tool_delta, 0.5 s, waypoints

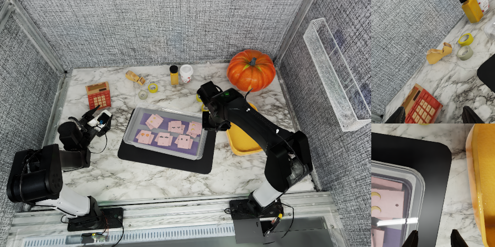R 114 766 398, 0 98 17, 100 0 -4, 32. L -339 767 467, 33 17 93, 67 66 -35, 61. Camera 889, 0 88 48, 100 0 0

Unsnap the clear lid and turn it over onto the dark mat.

R463512485495502521495 L517524506482528544487
